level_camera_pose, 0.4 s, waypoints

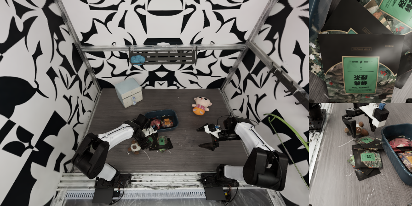R 257 698 310, -91 40 6, 7 0 100, 86. L -60 834 351, 28 96 9, 49 -6 -87, 86. Camera 883, 0 78 63, 100 0 0
R564675327409540506507500600086 L485708338528596509549494413086

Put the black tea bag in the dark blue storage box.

R564675327409540506507500600088 L486708338532594510547493412088
